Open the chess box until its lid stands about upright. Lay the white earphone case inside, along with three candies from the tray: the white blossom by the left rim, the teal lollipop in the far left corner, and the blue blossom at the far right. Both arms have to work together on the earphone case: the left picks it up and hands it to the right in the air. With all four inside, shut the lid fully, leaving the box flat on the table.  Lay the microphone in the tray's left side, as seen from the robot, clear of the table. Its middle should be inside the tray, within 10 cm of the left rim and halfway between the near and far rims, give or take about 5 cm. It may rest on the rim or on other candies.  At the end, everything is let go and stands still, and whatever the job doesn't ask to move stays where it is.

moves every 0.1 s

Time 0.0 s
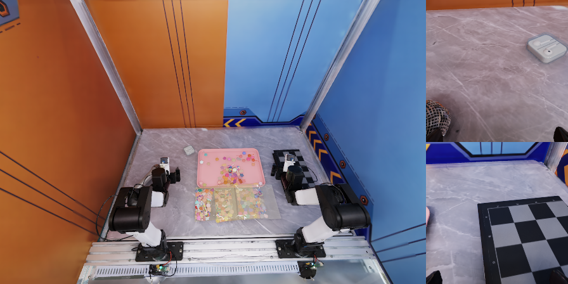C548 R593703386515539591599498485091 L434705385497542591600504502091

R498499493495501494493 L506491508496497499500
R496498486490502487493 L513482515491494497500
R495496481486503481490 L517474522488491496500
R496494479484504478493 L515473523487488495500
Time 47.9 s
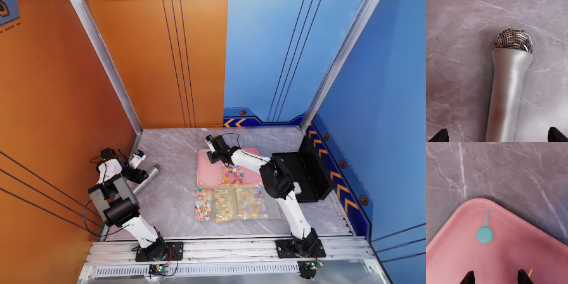C548 R493708409463573557584500555036 L401701373522587543590499456081

R488503499
R489502500
R488502499
R489502499
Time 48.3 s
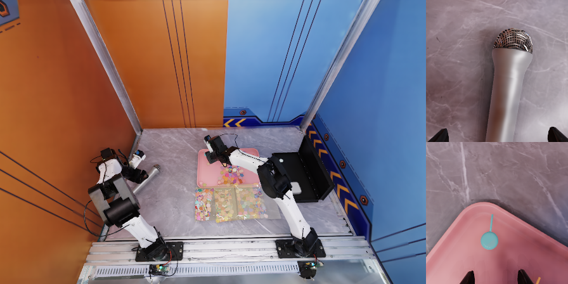C548 R491709410463573558584500554036 L401701373522587543590499456081

R492501498
R494500497
R496499497
R495498497
R495499498
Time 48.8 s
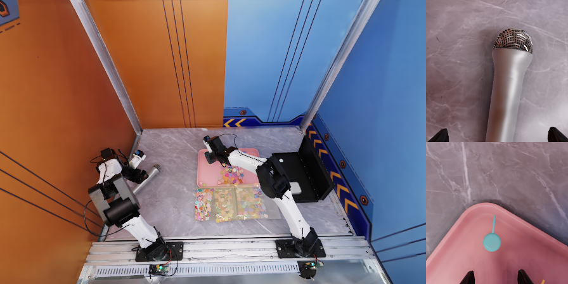C548 R490710410463573558584499554036 L401701373522587543590499456081

R496499498
R497499499
hold
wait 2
R497506506 L500510496494506503495
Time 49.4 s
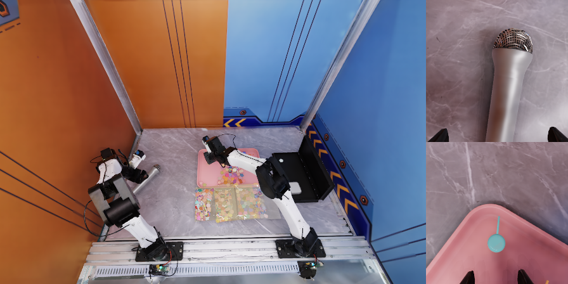C548 R489709409463573558584499555036 L401701373522587543590499456081

R493512512 L501520493489511506495
R494512511 L500520493490510506500
R496514509 L500524496490509506500
R498511508 L500523497492508506500
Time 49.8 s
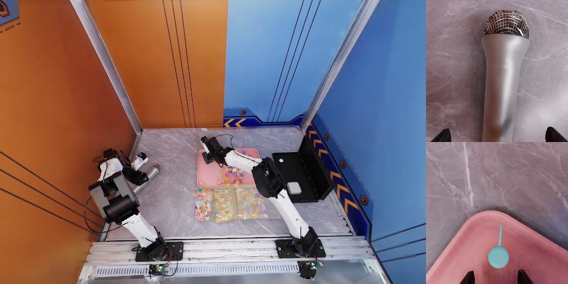C548 R486714413463573558584499555036 L401705371522591535587499450077

R497507510 L501524499492508505500
R499504507 L500520499494506504500
R500505505 L500519501495504503500
R500504504 L499516502497503503500
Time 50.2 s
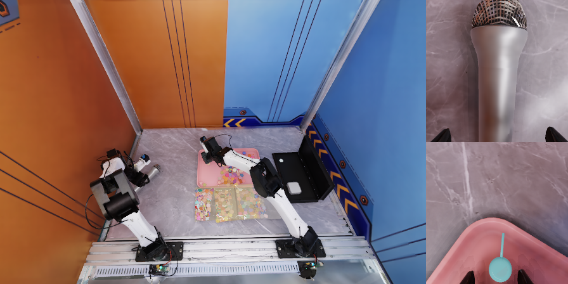C548 R485715414463573558584499555036 L402709370521593530584498446077

R500504505 L500518503497502502500
R500505505 L501519503497502502500
R500505505 L502521502497502501500
R500505505 L502521502497501501500
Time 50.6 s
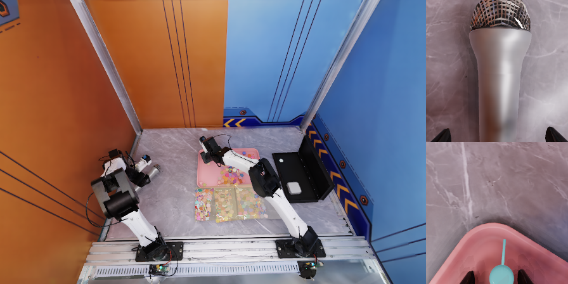C548 R484717415463573558584499555036 L402711371521593530584499445077

R501504504 L502519501497501501500
R501503503 L501515501
R502502502 L501513500
R502502501 L500512500
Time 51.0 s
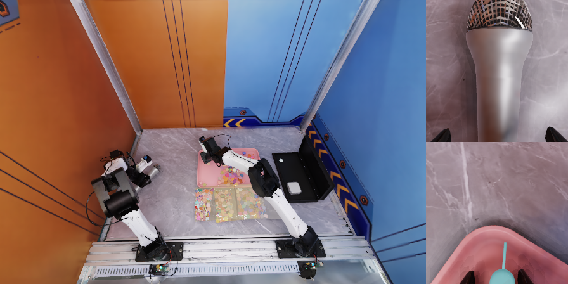C548 R484717416463573558584499555036 L402713372521593530583499445077

R502501501 L501512499497501501500
R502502501 L501512499497501501500
R502502500 L501510499
R502501500 L500506499
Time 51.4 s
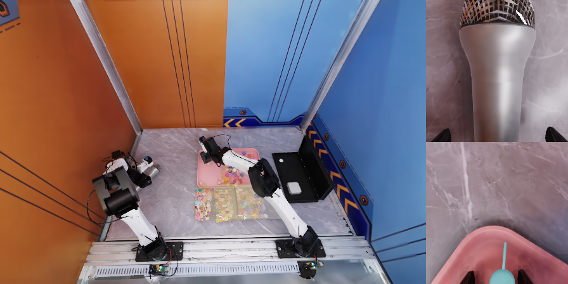C548 R484717416463573558584499555036 L403715371520594528583498444077

R502501500 L499502500
R502502500
R502501501
R502501501
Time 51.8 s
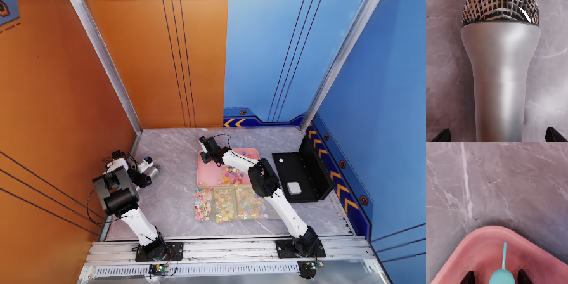C548 R484717416463573558584499555036 L402715372520594528583499444077

hold
hold
hold
R501501500499500500495 L501500500500500499495
R501501500499500500495 L501500500500500499495
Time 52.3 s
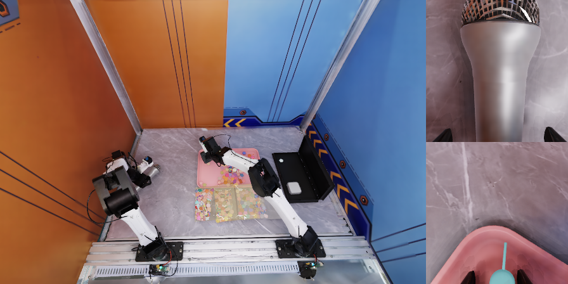C548 R484717416462573557583500555034 L402716372520594528583499444074

R501501500499500500492 L500500500500500499492
R501501500500500500492 L500499500500500500492
R502501500500500500492 L500499500500500500492
R501501500500500499492 L500499500500500500492
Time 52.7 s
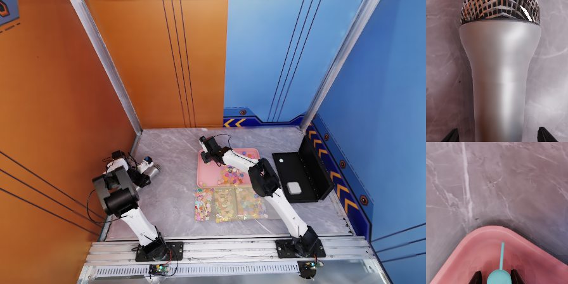C548 R484717416462573557583500555022 L402716372520594528583499444062

R501501500500500499492 L500499500500500500492
R500501499500500500492 L500499500500500500492
R500501499500500500492 L500499500500500500492
R500501499500500500493 L500499500500500500492
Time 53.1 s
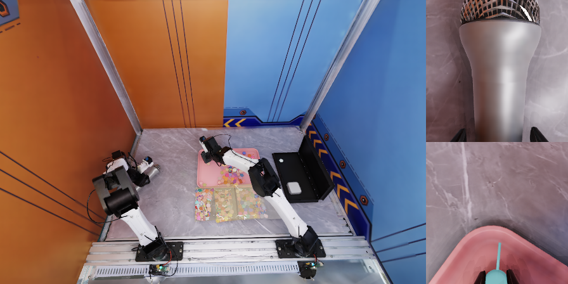C548 R484717416462573557583500556017 L402716372520594528583499444050

R500501499500500500495 L500499500500500500492
R500501499500500500495 L500499500500500500492
R500501499500500500506 L500499500500500500492
L500499500500500500492
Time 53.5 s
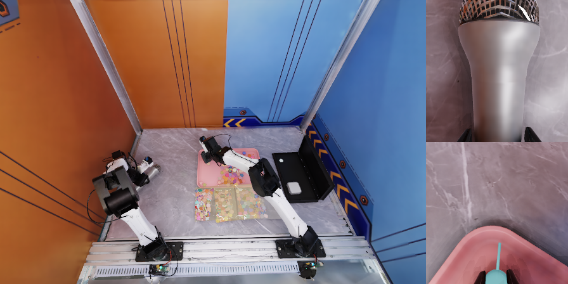C548 R484717416462573557583500556017 L402716371520594527583498444042

L500499501501500500495
L500499501501500500495
R502479496502500502500 L499476502507500504506
R504456493505500504500 L499454502513500507500
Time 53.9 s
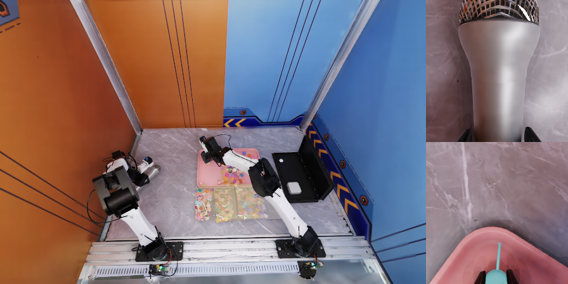C548 R484717416462572557583500556017 L402715371520594528583499444042

R510439490507500506500 L502436504519500511500
R512422491510500509500 L505426507523500513500
R504424500512500510500 L504447506518500510500
R510428505513502510500 L515467509510496504500
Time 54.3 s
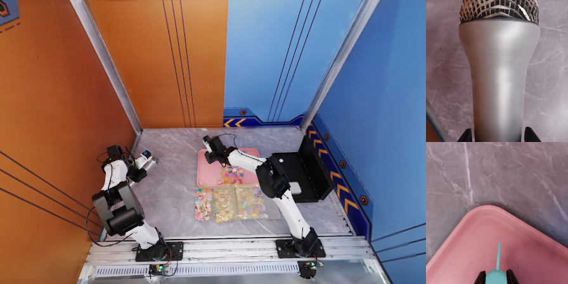C548 R490708411461571558583500555017 L404696372510589544582518445042

R520441504511503508500 L524481513505492500500
R534459498508504505500 L534487516503489498500
R539463500508505505500 L538486517504487497500
R538461502509505506500 L535486518505485497500
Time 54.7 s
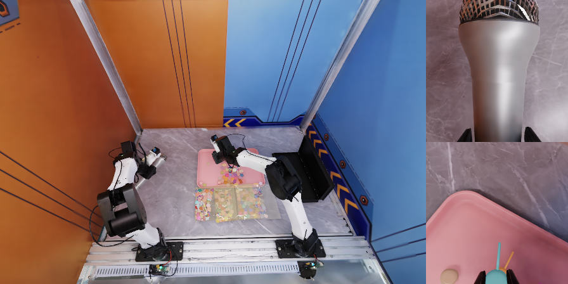C548 R503706407465572560586499551017 L418696375511590541584513448042

R535460503510504506500 L533486520505484497500
R534460502511504506500 L533487521505483498500
R533461502511504506500 L533487522506483497500
R534462502510504505500 L533486524506483497500
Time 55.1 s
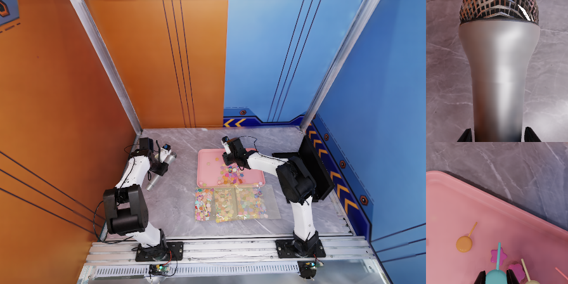C548 R517705405469572562589498546017 L432696378510591540590509456042

R534463502510503505500 L532486526507482497500
R535465502510503505500 L532486529507482497500
R535467501510503505500 L533486532507482496500
R534468501510502505500 L534485533508483496500
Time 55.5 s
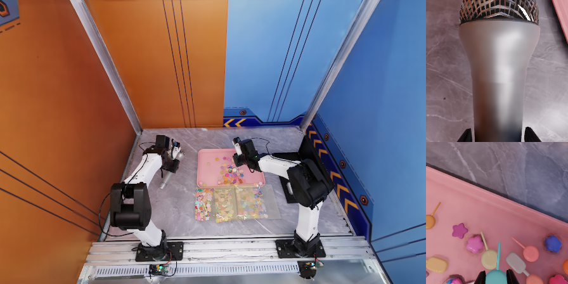C548 R532704402474571565592497540017 L445697381509592538594505466042

R533468500510502505500 L534484533508483496500
R532468500510502504500 L536484532508483496500
R532468500510502504500 L536484533508483495500
R532470501510501504500 L536485531507483495500
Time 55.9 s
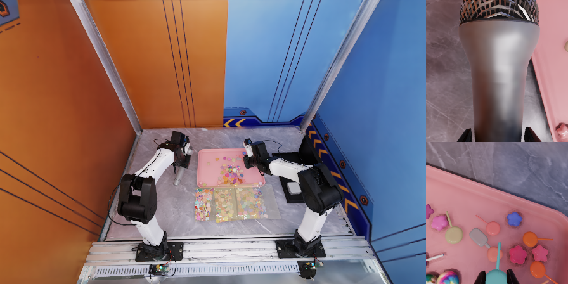C548 R547704399478571567594495535017 L459696387508592539597501476042

R534472501509501504500 L536486529506483495500
R534473500509501503500 L537487528506483495500
R533473500509501503500 L537488526505483495500
R533474499509501503500 L532491524504484496500
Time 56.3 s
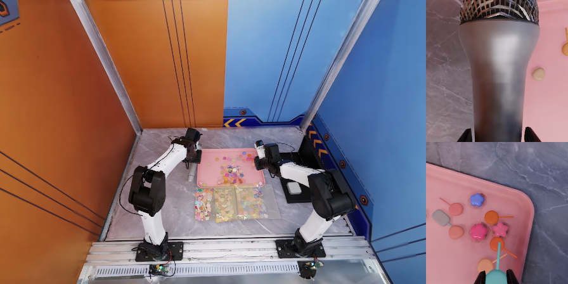C548 R561704397483571569595495529017 L472697392508592539599496487042

R534474500509501503500 L526494522504485497500
R534475500509500502500 L521496520503486498500
R534476500509500502500 L512504516502489500500
R533476500509500501500 L507510515501491502500
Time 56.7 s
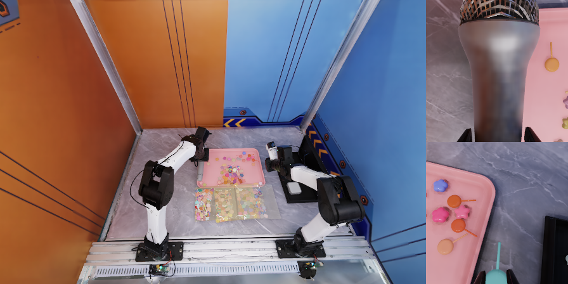C548 R576704394487571570597495524017 L480700395507593536600494496042

R533477500509500501500 L501516513500494503500
R534477500509500501500 L499515513500495503500
R535477500509499501500 L499512512501496503500
R535478500509499500500 L499509513502497503500
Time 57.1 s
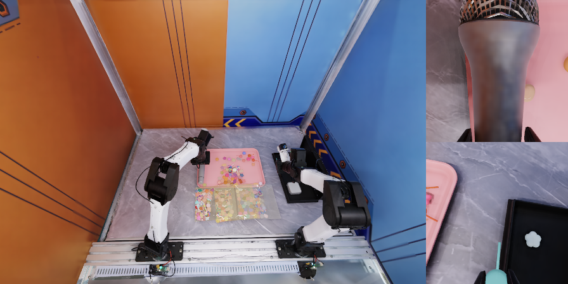C548 R590704391491570571598495518017 L480709395503596529600497499042

R534481500509499500500 L500508513503497503500
R533485499508500500500 L500509513503498503500
R523497502504498501500 L500507513503498503500
R513508505500497502500 L500504514504498502500
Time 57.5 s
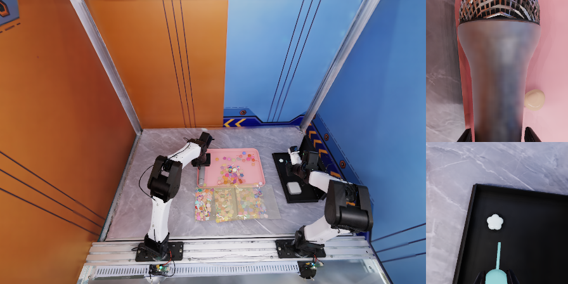C548 R603707388494571570599495513017 L480714395502597526600499499042

R502518507497495503500 L500500514505498502500
R497524508494495504500 L499499512505498502500
R497514511497496503500 L499499511504498502524
R498506514500497502500 L499498511504498502524
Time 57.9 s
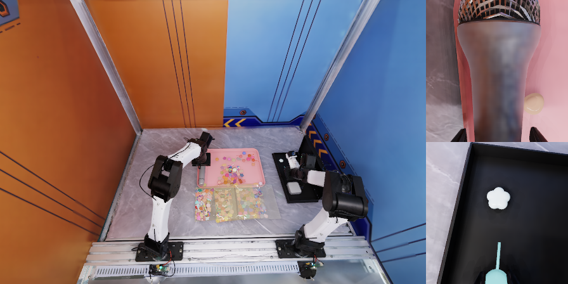C548 R603718387490578562599499516017 L480714395502596526600499499058

R499495515503498502500 L499498511504498502514
R498495511503498502500 L498498510504498502500
R498495508502498502521 L498499508503498502500
R498495507501498501521 L499499505503499501500
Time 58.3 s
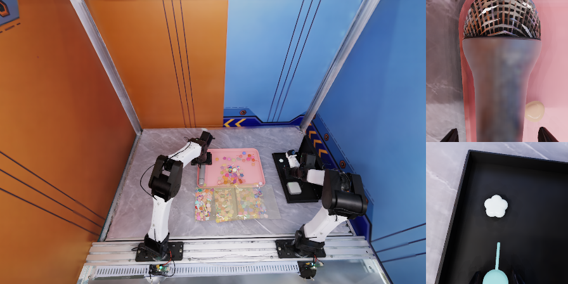C548 R603718388490577563599499516030 L480714397500596529600500501065

R498495507501498501513 L500484501
R497495506 L500470497
R497494505 L500457493
R497472504508499499500 L492450487
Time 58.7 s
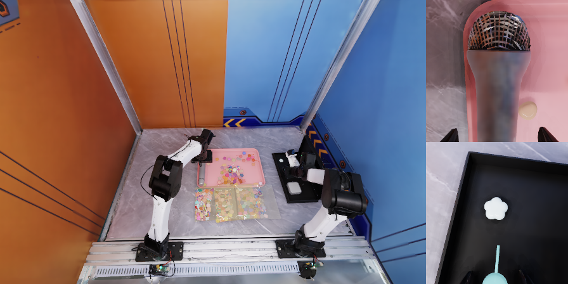C548 R603718389489577562599500517036 L481709398499595530600501501065

R498449505515499497500 L483447480
R494443507516500497500 L471453475
R488446508514500497500 L463462473
R483463507508500498500 L455474472
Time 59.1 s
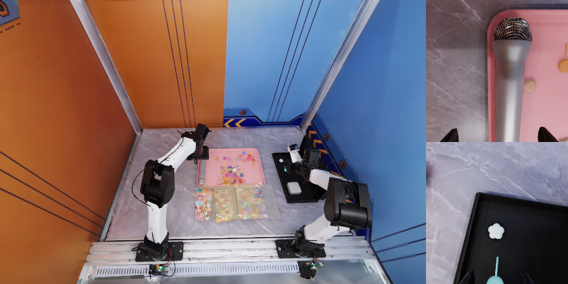C548 R601704391490569572598495519036 L474696394499594533600500503065

R473479509499502499500 L458484472496501501500
R468483514495505499500 L466488474496503500500
R465483518494506499500 L473489476497504499500
R466491516491507500500 L482491478497504498500
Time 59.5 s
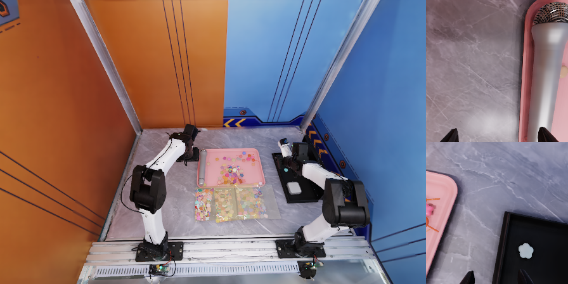C548 R588699396488572568598495521036 L463693389497595531600502504065

R469501512488509500500 L489492483498504498500
R468503511487509500500 L496494487498504498500
R466501511487509499500 L498497487498503498500
R466499511488509499500 L498496488498503498500
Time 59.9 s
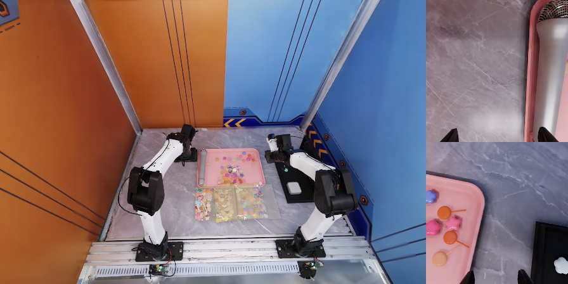C548 R574700401490580559598498520036 L461692388497595531600502503065

R467499511488509499500 L498496488498502498500
R467502510488508499500 L498495489499502498500
R467504510488508499500 L498495489499502498500
R467506509488508499500 L498495491499502498500
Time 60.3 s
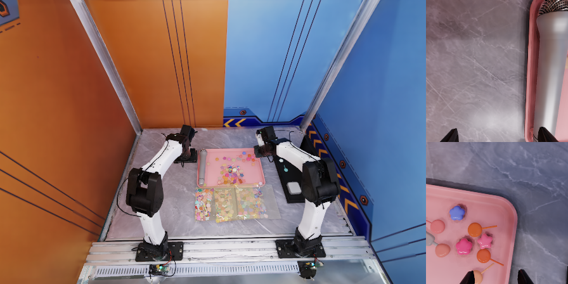C548 R561701406492587549599500517036 L461691386498595531600501502065

R471509508491507499500 L499497494
R478511507495506499500 L500500497
R484511505497505498500 L500503498
R488508507499505498500 L500502499
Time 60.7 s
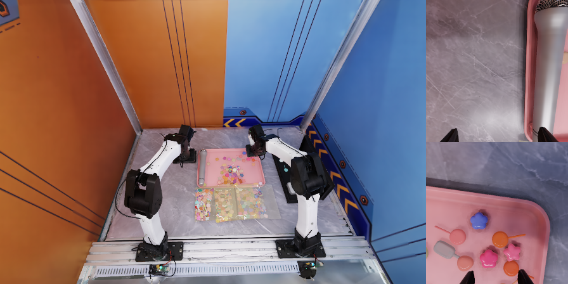C548 R552705409493590542599501514036 L461691385500595530600500501065

R488503509501504499500
R490500509502504499500
R492499508503503499500
R493499507503503499500
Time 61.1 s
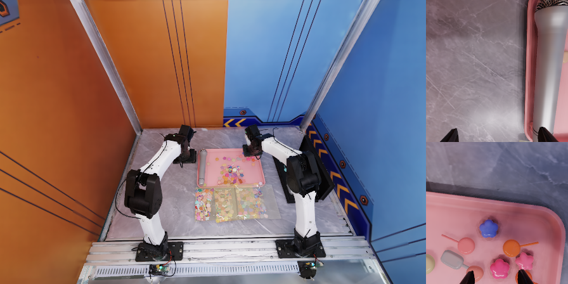C548 R549707410494591541599501513036 L461691385500595530600500501065

R493500507503503498500
R493499509503503499500
R492499510503502499500
R495498508503502499500
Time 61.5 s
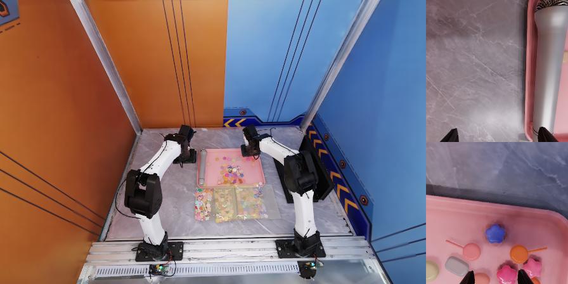C548 R547709411494591542599501513036 L461691385500595530600500501065

R497497506503502499500
R498496504503503499500
R499495504503503499500
R499495504503502499500
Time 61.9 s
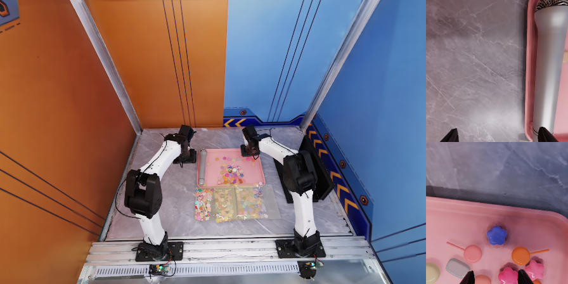C548 R546709411494591542599501513036 L461691385500595530600500501065

R499495504503502499500
R499496504503502499500
R499496504
R499496504
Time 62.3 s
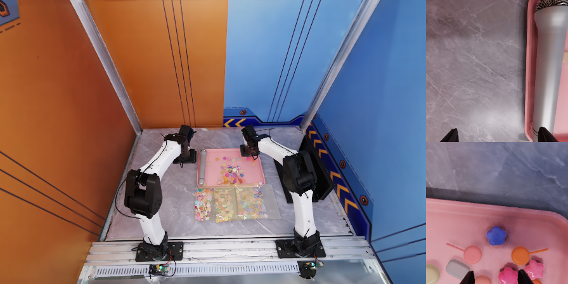C548 R546709412496590543599499511036 L461691385500595530600500501065

R500496504
R499497503
R499498502
R500499500
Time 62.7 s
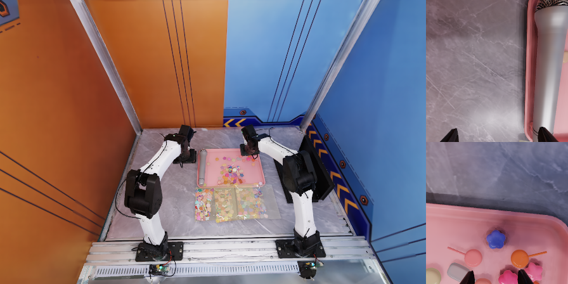C548 R546708413496590544599499511036 L461691385500595530600500501065

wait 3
R500508505
R499514509
R499515510
R500518509
R501516508
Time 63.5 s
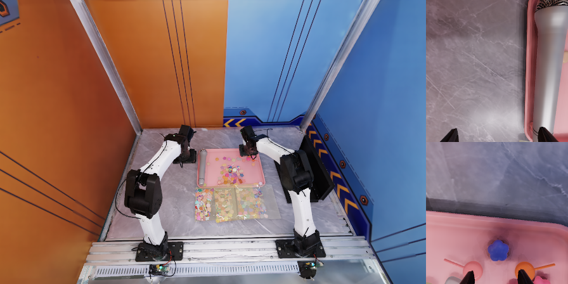C548 R545712415496590544599499511036 L461691385500595530600500501065

R501513509
R501510508
R501510506
R501510506
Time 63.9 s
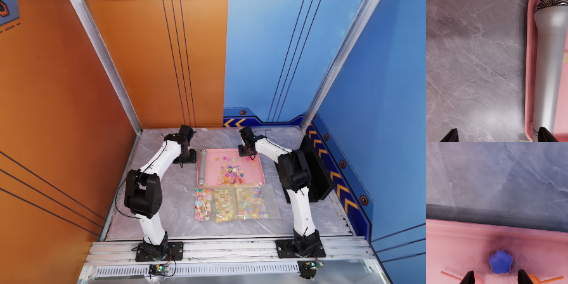C548 R545714416496589544599499511036 L461691385500595530600500501065

R501511506
R501512506
R502511505
R502508503
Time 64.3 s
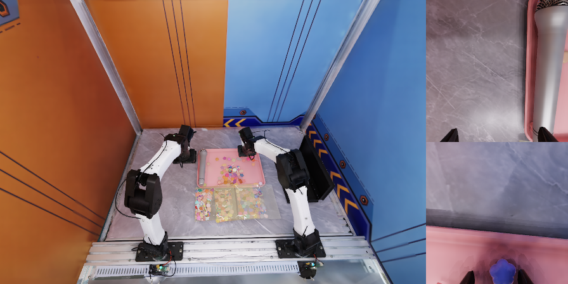C548 R544717418496589544599499511036 L461691385500595530600500501065

R502505503
R503503502
R503504502
R503505501
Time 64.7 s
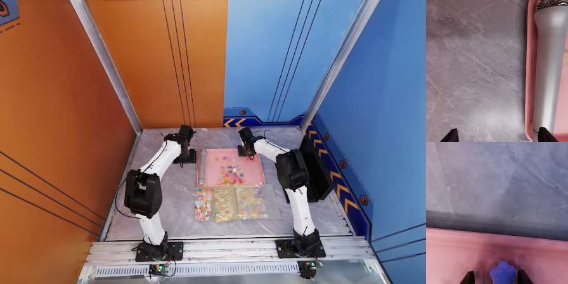C548 R544717418496589545599499511036 L461691385500595530600500501065

R503505501
R502503501
hold
hold
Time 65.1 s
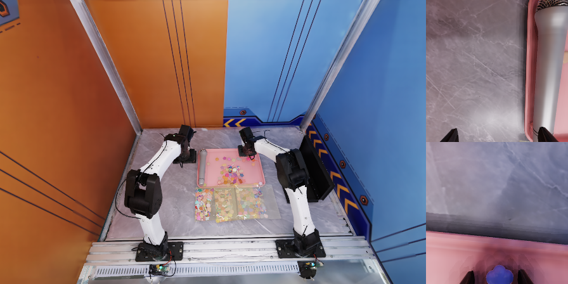C548 R545718419496589545599499511036 L461691385500595530600500501065

hold
hold
R500501499499500500495
R500501499499500500495
R500501499499500500492
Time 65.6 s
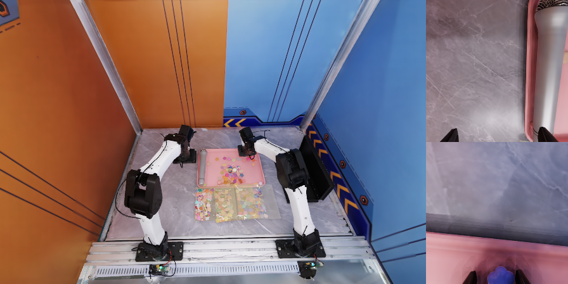C548 R544718419495589545599500511031 L461691385500595530600500501065

R501501498499500499492
R501501498499500499492
R501501498499500499492
R501501498499500499492
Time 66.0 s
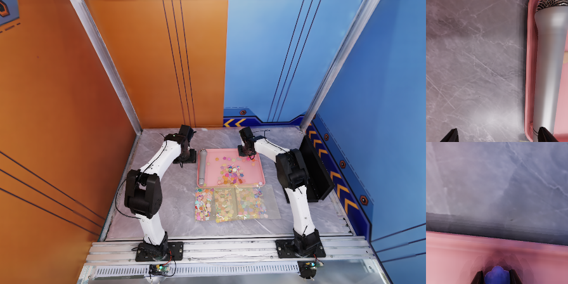C548 R544718419495590544599500512020 L461691385500595530600500501065

R501501499500500500492
R501501499500500500492
R501501499500500500492
R501501499500500500495
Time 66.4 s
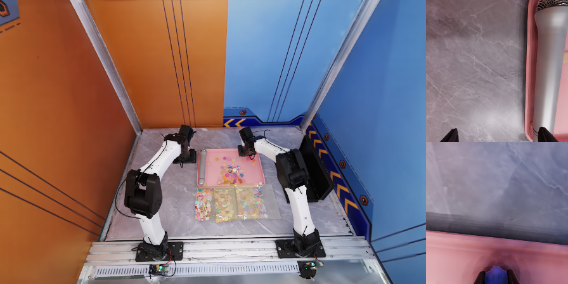C548 R544718418495590544599500512017 L461691385500595530600500501065

R501501499500500500506
R501479495504500501500
R502457491509500503500
R506444487512500504500
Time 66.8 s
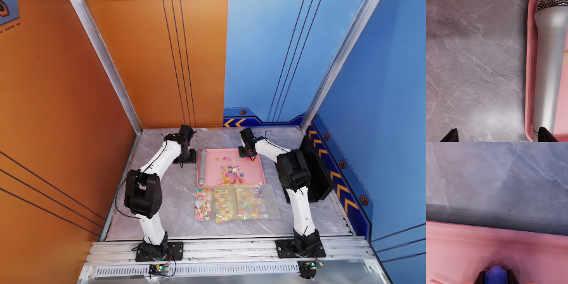C548 R546717415495590544599500512017 L461691385500595530600500501065

R508432489516500506500
R515436492516500505500
R524449489513499503500
R532469484509499501500
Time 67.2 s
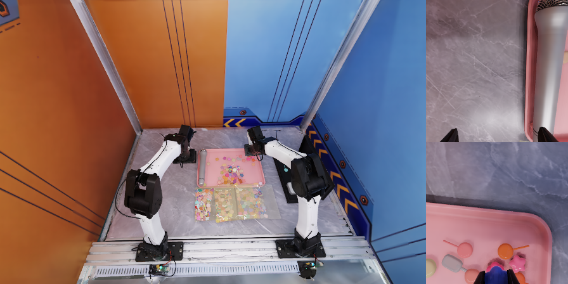C548 R552703410493585552599501511017 L461691385500595530600500501065

R535481481507498500500
R533484481507497500500
R531482483508496500500
R530479484509496500500
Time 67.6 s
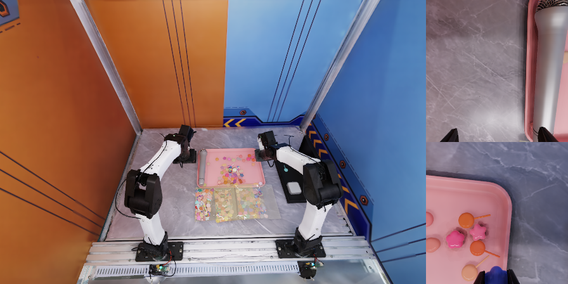C548 R566704401496586552599498511017 L461691385500595530600500501065

R530479484509496500500
R531480484509496500500
R531482483508496500500
R531483483508495500500
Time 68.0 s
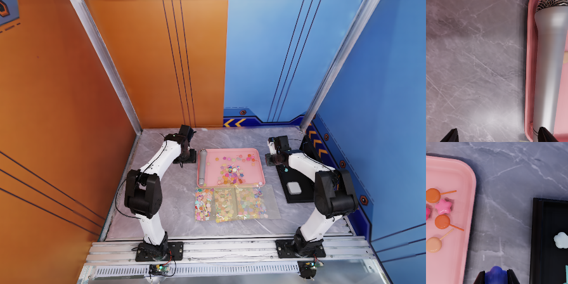C548 R579703394497585553599496511017 L461691385500595530600500501065

R530484483508495500500
R530485482508495500500
R529486482508494499500
R529487482508494499500
